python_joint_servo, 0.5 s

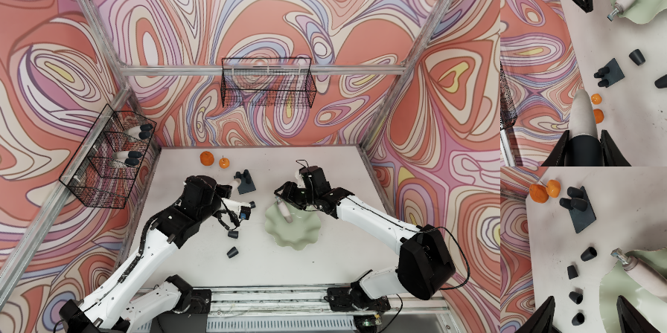R joints 30 84 58 -18 -16 54, 329 -60 167, 45 58 -67, -10 -72 -69, 59. L joints -33 57 57 -33 -5 87, 281 138 276, 74 -39 -55, -49 25 -84, 31. Camera -119 65 896, 63 0 -78, -1 -100 -1
right.servo_j([0.531, 1.468, 1.005, -0.311, -0.279, 0.934])
right.gripper.move(0.059)
left.servo_j([-0.577, 0.995, 1.004, -0.577, -0.086, 1.525])
left.gripper.move(0.031)

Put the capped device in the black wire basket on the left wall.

right.servo_j([0.672, 1.180, 0.442, 0.381, 0.144, 0.287])
right.gripper.move(0.060)
left.servo_j([-0.490, 0.775, 1.093, -0.865, -0.459, 0.567])
left.gripper.move(0.000)
